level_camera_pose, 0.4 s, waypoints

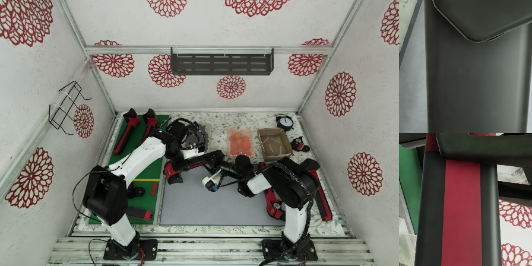R 10 751 461, -91 3 41, -4 -100 -3, 48. L -69 757 435, 29 95 10, 34 0 -94, 33. Camera 892, -1 77 63, 100 1 0
R502688365409503541496400497048 L483689359529595510534500406033

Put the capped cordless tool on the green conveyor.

R508689363409505541494400500048 L483689359530595510534499406000
